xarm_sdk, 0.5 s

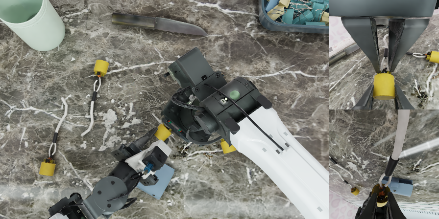R 300 -28 102, -6 37 -93, -60 -75 -27, 17. L 274 1 87, 72 -61 -33, -68 -69 -23, 31. Camera 225 4 768, 16 -2 -99, -1 -100 2
right.set_servo_cartesian([299.6, -28.3, 102.3, -163.9, 15.5, -34.2])
right.set_gripper_position(153)
left.set_servo_cartesian([274.5, 1.2, 87.1, -144.4, -66.3, -78.0])
left.set_gripper_position(282)

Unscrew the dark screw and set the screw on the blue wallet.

right.set_servo_cartesian([297.4, -27.1, 98.4, -168.2, 19.3, -48.9])
right.set_gripper_position(158)
left.set_servo_cartesian([273.6, 2.2, 83.2, -144.9, -65.4, -77.8])
left.set_gripper_position(0)
